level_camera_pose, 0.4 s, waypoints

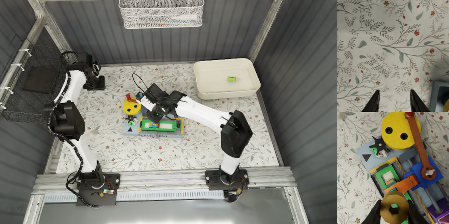R -99 793 449, -42 86 28, 54 -1 84, 37. L -387 813 632, -1 93 36, 100 0 2, 38. Camera 959, -2 86 50, 100 3 0
R475698362458586528554499584037 L403703408499593536600500502038

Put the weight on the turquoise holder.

R476704362458587527555500584000 L403703408499593536600500502039
